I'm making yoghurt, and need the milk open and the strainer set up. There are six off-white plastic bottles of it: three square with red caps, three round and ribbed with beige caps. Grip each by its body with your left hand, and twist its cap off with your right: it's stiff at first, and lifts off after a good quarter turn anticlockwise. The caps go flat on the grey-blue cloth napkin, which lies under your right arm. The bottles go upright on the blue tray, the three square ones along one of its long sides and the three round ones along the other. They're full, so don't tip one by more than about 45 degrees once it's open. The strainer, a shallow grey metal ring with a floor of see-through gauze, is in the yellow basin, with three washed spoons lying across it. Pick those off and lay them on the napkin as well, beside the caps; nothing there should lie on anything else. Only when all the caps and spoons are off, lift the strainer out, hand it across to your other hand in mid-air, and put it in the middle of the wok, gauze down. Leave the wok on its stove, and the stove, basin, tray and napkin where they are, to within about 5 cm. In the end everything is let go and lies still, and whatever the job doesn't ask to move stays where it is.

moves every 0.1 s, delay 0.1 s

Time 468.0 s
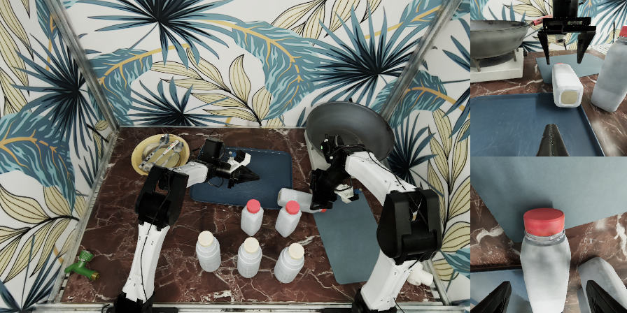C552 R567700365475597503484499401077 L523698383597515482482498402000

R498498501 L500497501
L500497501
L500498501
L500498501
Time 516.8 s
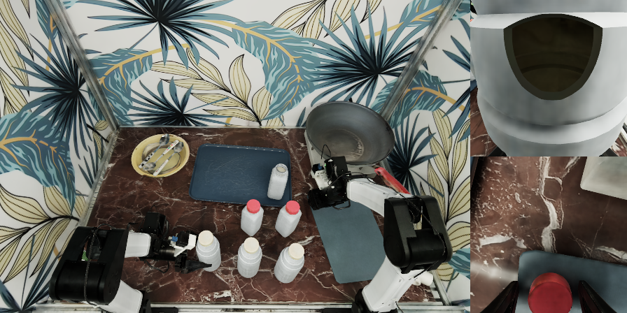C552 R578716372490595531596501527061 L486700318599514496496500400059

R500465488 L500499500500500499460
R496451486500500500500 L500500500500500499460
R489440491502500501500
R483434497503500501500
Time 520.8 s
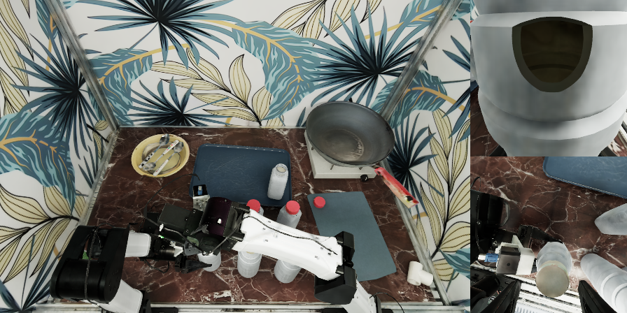C552 R484665317484592536597507524062 L486700318599513496496500400058

R502500501503503498500
R501498500503502499500
R501494500503501500500
R501492500503501501500
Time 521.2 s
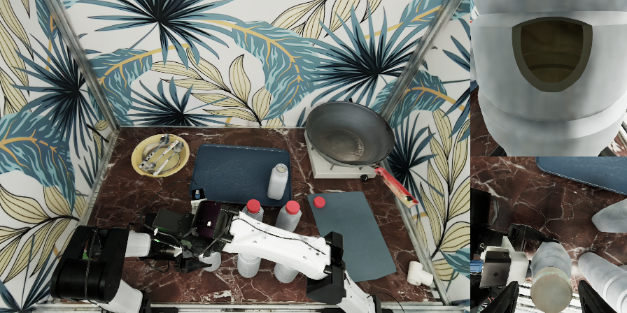C552 R483670317490593535597502523062 L486700318599513496496500400058

R501492501503501501500
R501493501503501501500
R501494501503501501500
R501491501503501501500
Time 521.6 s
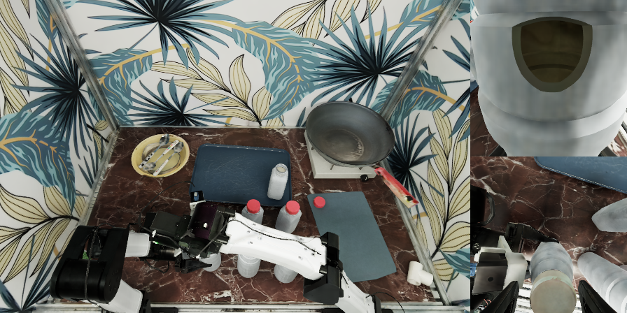C552 R483672317492593535597499523062 L486700318599513496496500400058

R501489501503501502500
R501489501503501502500
R501489501504501502500
R501489501504501502500
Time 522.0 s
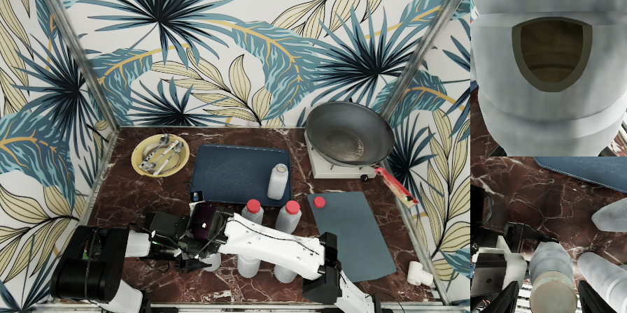C552 R483672317493594535597499523062 L486700318599513496496500400058

R501489501504501502500
R500489501503501503500
R500490501502501503500
R501492501
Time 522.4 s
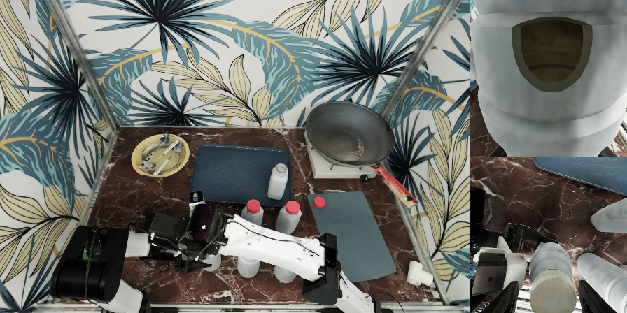C552 R483672317493593537597498522062 L486700318599513496496500400058

R500492501
R500493500
R500493500
R501494499
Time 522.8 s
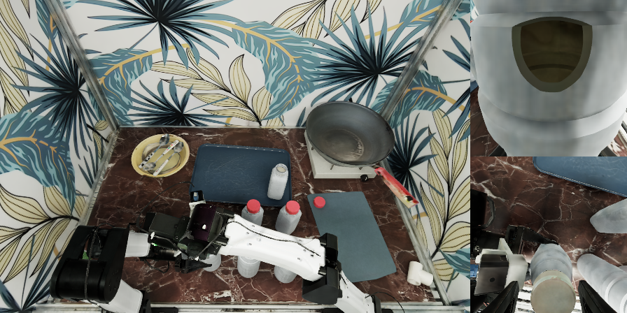C552 R483671317493592537598499522062 L486700318599513496496500400058

R501495500
R501495500
R501496499
hold
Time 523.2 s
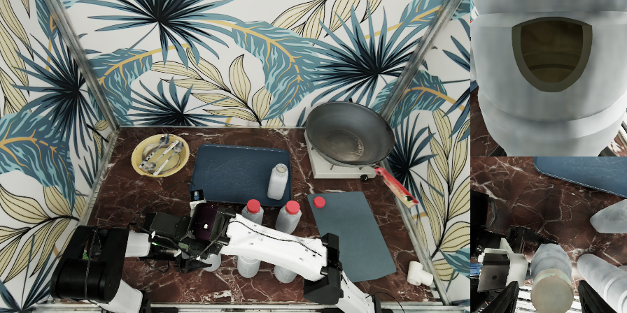C552 R483670317492592538598500522062 L486700318599513496496500400058

hold
R501503499
R501503499
R501503500
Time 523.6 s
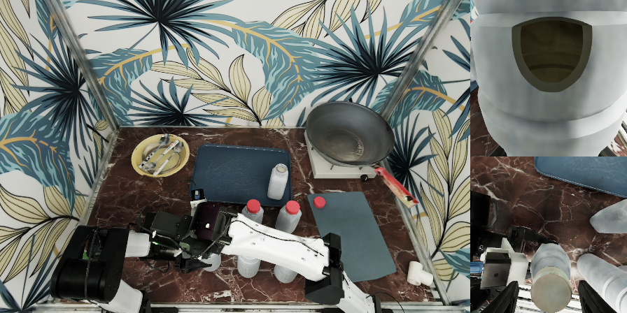C552 R484669317491592538598500522062 L486700318599513496496500400058

hold
hold
hold
R501501500500500499460
R502500500500500499460
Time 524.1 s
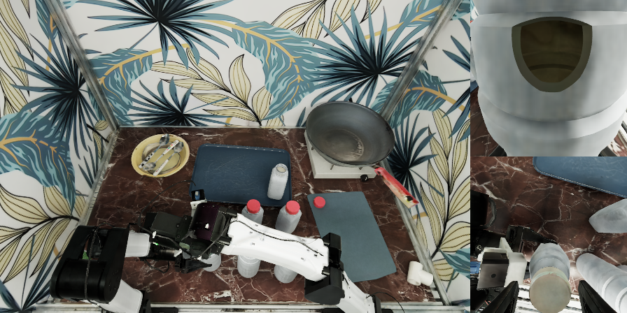C552 R484670317492592538598500522053 L486700318599513496496500400058

R501500500500500499460
R500500499500500500462
R499500499500492500462
R499500500500484501462
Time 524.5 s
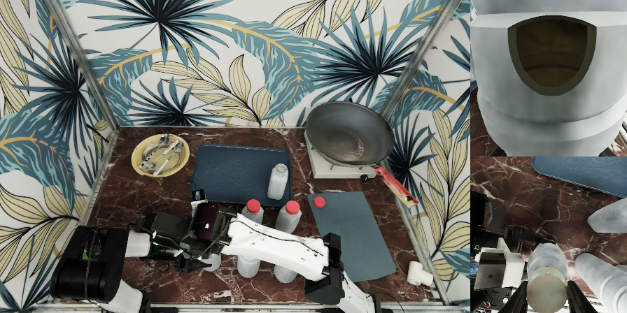C552 R484670317493592538598499522039 L486700318599513496496500400058

R498500499500476500490
R496500500499472500490
R496500500499469500490
R495500500499468500490
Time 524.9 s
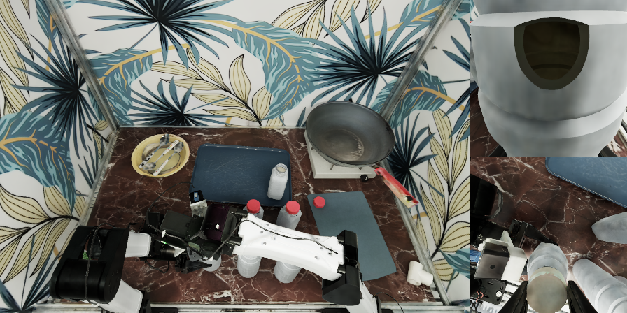C552 R485670317485592537592500539039 L486700318599513496496501400058

R495500499499468500490
R495500498498468500490
R496500498498468499490
R496500497498468499490
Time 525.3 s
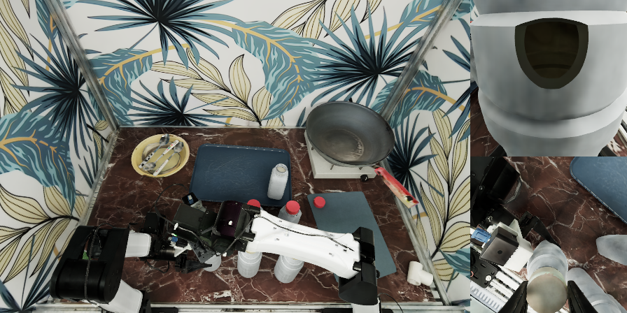C552 R485670317476592530577499563039 L486700318599513496496501400058

R496500497499468500490
R496500497499467500490
R496500497499467501490
R496500497499467501490
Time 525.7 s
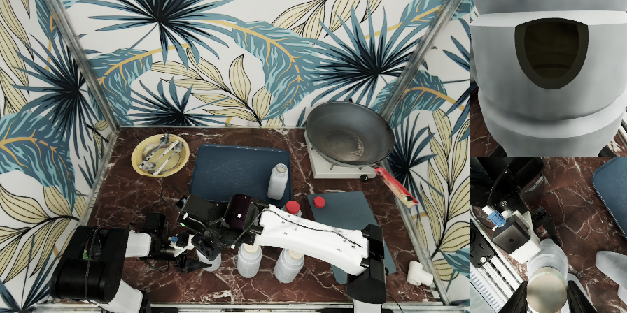C552 R485670318469593522556499583039 L486700318599513496496501400058

R496500496498467501490
R496500496498468501490
R496500496498468501490
R496500497499468501490
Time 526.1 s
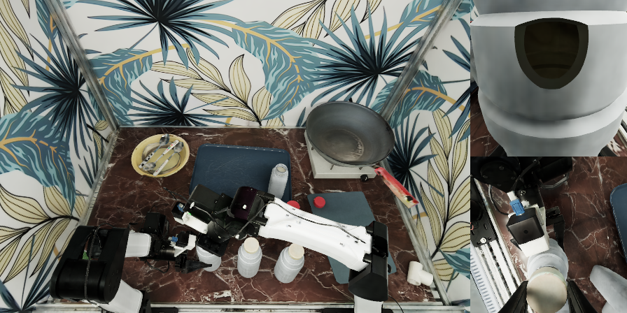C552 R485670318465593512531500595039 L486700318599513496496501400058

R496500497499467501490
R496501497498467501490
R496503497498468500490
R496508497497468498490
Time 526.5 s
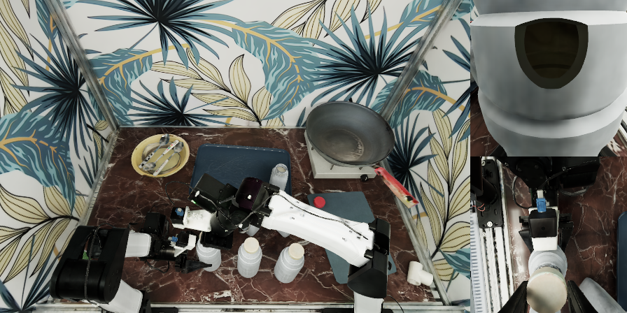C552 R485667318461592502503499600039 L486700318599513496496501400058

R495511495497467498490
R495511495496467499490
R497511494496467499490
R497510495496468499490
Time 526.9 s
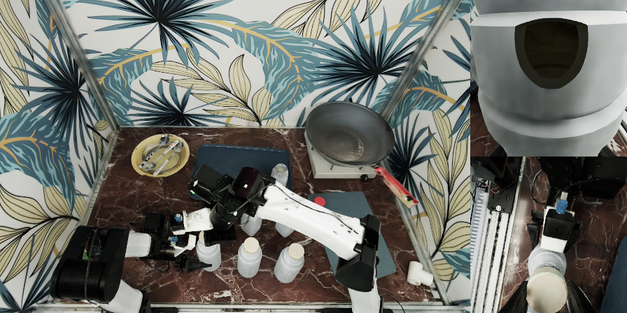C552 R484667318463592492475498597039 L486700318599513496496501400058

R497506496496476499490
R498503495495484499490
R499497494495491499490
R498493495495494499490
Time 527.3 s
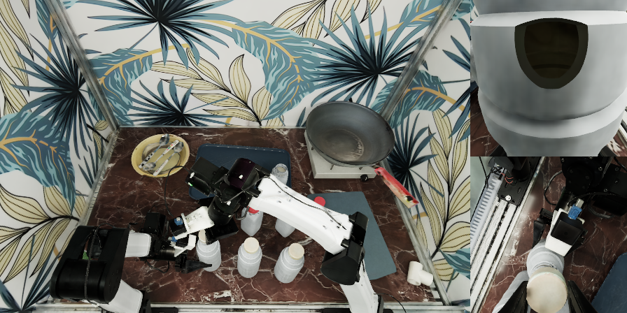C552 R484666319465593486456498590039 L486700318599513496496501400058

R497497496494496499490
R498505496494497498490
R500513495493497496490
R498514496494498497490
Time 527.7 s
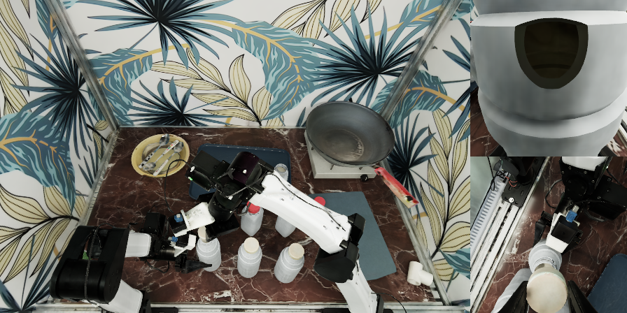C552 R484661318464592485454496589039 L486700318599513496496501400058

R496513498494498498490
R495512498494498499490
R495510498495498499490
R496505498497499500490
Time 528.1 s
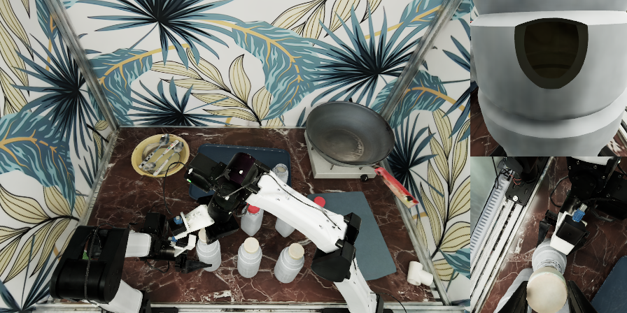C552 R484664317467593481453501588039 L486700318599513496496501400058

R498499499
R500496500
R500496501
R500497501
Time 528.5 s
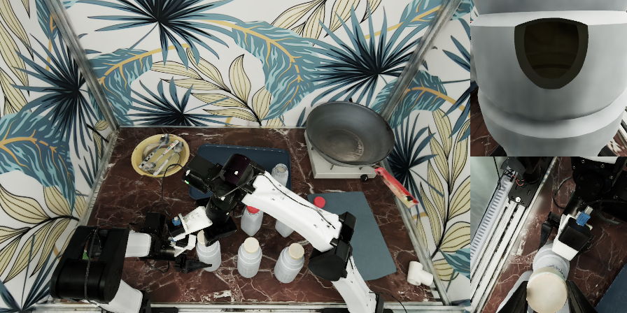C552 R483665317468592479452503588039 L486700318599513496496501400058

R500497501
hold
hold
R508498503498498504490
R515497507496496507490
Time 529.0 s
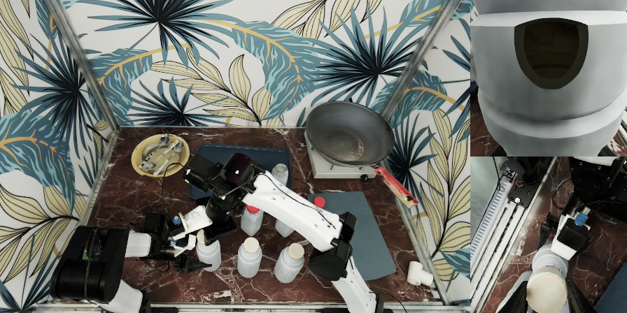C552 R483665317467592479452503588039 L486700318599513496496501400058

R527496512494495512490
R532488515494495517490
R536489513495498516490 L500495500500501499490
R533489513498502514490 L500490501501501497490
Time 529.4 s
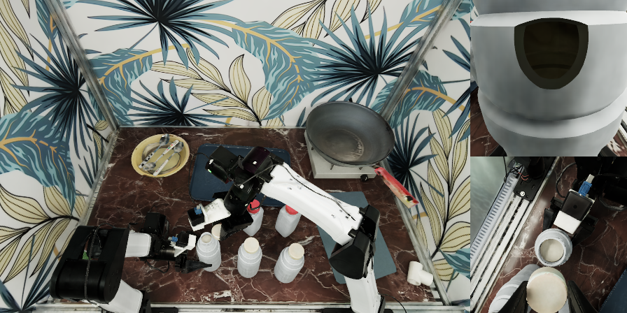C552 R494666322462588471452507587039 L486700318599513496496500400058

R531491512500507510490 L500477503503501497490
R532492512502511507490 L501464505506500496490
R534494513503516503490 L503456513508500495490
R536496514503520500490 L506451523510501493490
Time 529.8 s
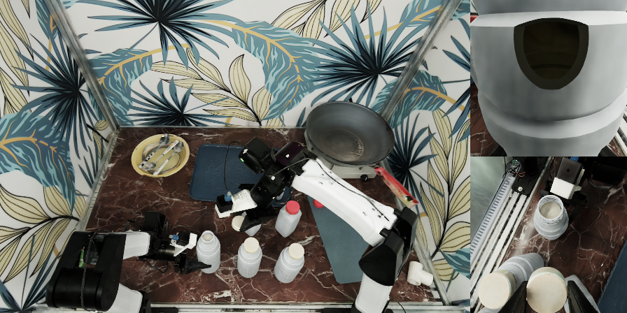C552 R506665327453584474459505591039 L486698317598517496496496400058

R537498516503523498490 L509458534507503492490
R539502519504525496490 L511465541507504492490
R541505520504526495490 L512471544508504492490
R542506521503527494490 L512474545510504491490
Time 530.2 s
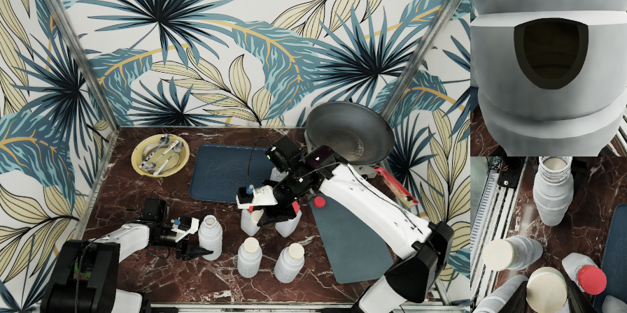C552 R519664331450585486479504598039 L488691326598517496496495400058

R542507521503526495490 L512474546512504491490
R542508521503526495490 L512473548514504490490
R542510520503525496490 L513472547515504490490
R541510520503524497490 L514472546516504490490
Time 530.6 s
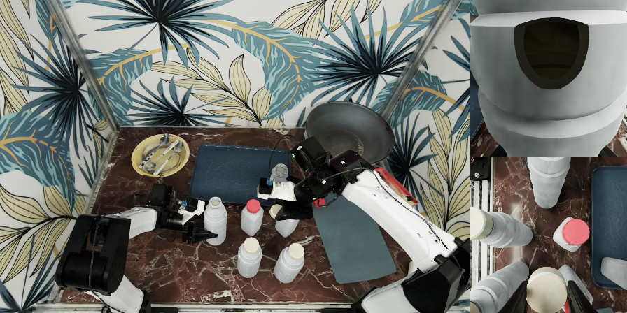C552 R533666336452588500505503600039 L490691338599516495496491400058

R541512521503524498490 L515471545516505491490
R540513521503523499490 L516470546516505491490
R540514521503522499490 L519470546517504492490
R539514521503521500490 L520471545517504492490
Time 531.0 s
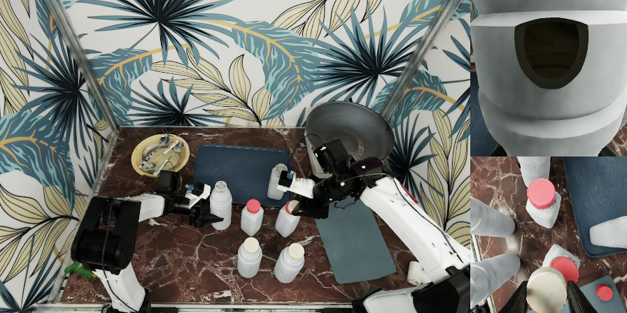C552 R546670342455589511528502596039 L494690350599515494495491401058

R538515521503521500490 L523472544517504493490
R537517521503521500490 L524470546518503493490
R536518521503520500490 L525469545518502493490
R536519522504520500490 L526468544519502493490
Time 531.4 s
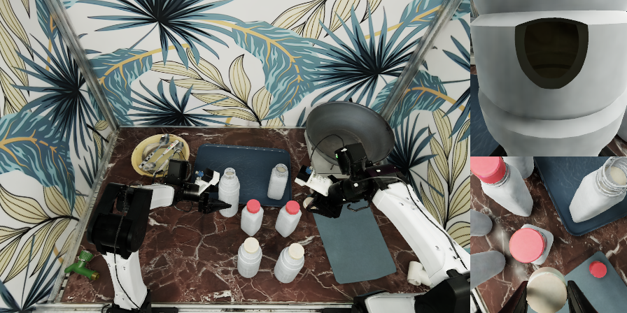C552 R559675347458588521548503588039 L500691362599515494495490401058

R535521522504520500490 L527467544519501493490
R535522522504520500490 L528465545520500493490
R534523523504520499490 L529464544520499493490
R533523524504520499490 L529463544521498493490
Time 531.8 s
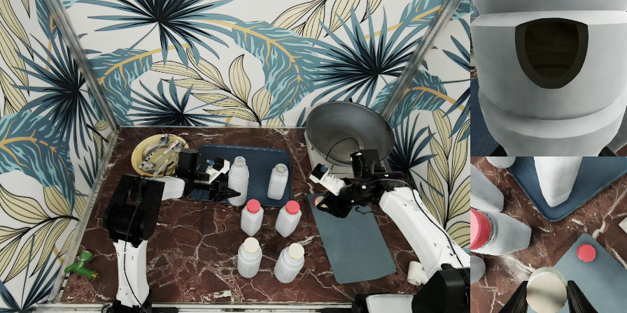C552 R570682352462588528565503576039 L508692373599516495497490401058

R532526525503520499490 L529461544521496492490
R532530525502520499490 L529459545522494492490
R532534525501520499490 L530458545522492492490
R532534524501520499490 L530455546523491491490
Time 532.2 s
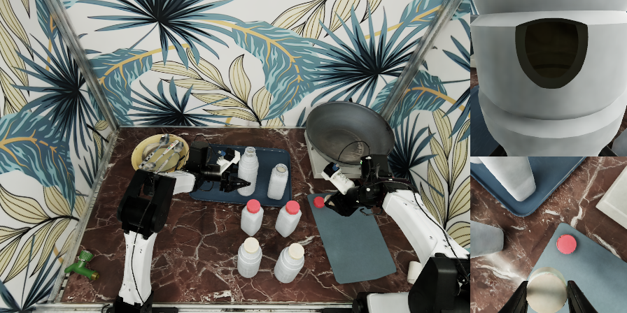C552 R580690358468588536578503563039 L516693383599517500502489401058

R531534525502520498490 L531452547524489491490
R531534525503519498490 L530450547524488491490
R528536524503518498490 L530448547524486490490
R527537524503517498490 L530446548525485490490
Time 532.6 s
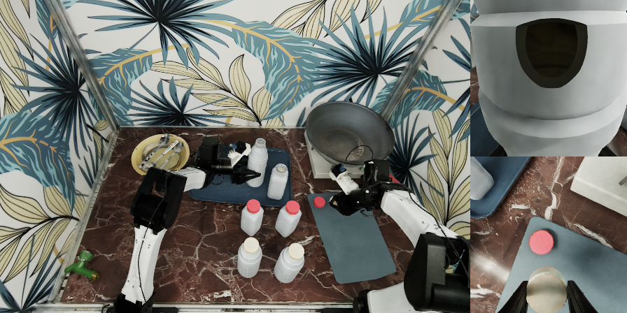C552 R588701363475589539587504548039 L524695394598518510512489401058

R519540522503513498490 L530444549525483489490
R512528517503509498490 L521442538525487489490
R507529515503507498490 L520439538526486489490
R506517512504505498490 L513435530526490488490
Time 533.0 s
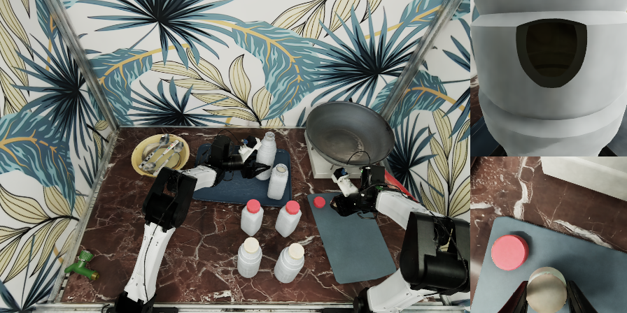C552 R593712367479589541592504539039 L532698402595521522525489404058

R505513508503504498490 L510432527527493488490
R505507504502504498490 L514433530526490488490
R504504503502503498490 L513434526527492488490
R504505501501503498490 L521434533527488488490
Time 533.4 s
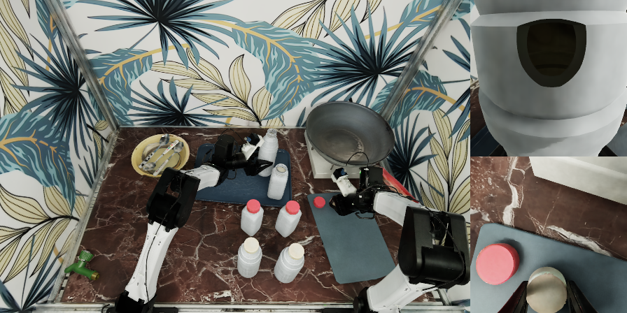C552 R593715370480588544593503538039 L534698408592522532534490407058

R504506500500503498490 L517433526526491488490
R503505499 L519440530526487488490
R502504500 L520446531524485488490
R501503500 L515454529522487488490
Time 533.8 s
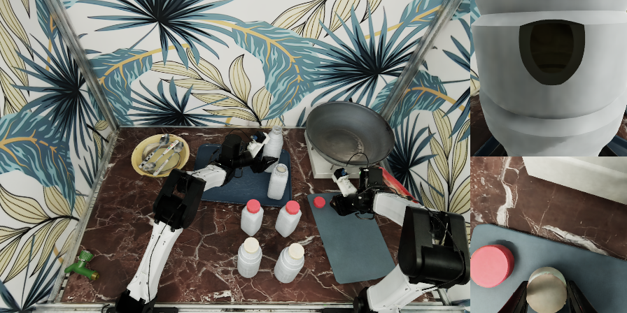C552 R594715370482588544593501536039 L539698412590521539541493409059

L509463522520490490490
L502472515516493492490
L500478513514495493490
L500484512512495494490
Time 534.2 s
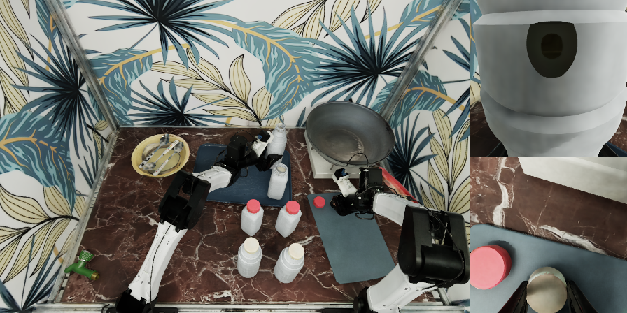C552 R595716370483588545594501535039 L542698415588518545546495411059

L500486511512496495490
L499489511510496496490
L499492510509496497490
L499495510508496497490
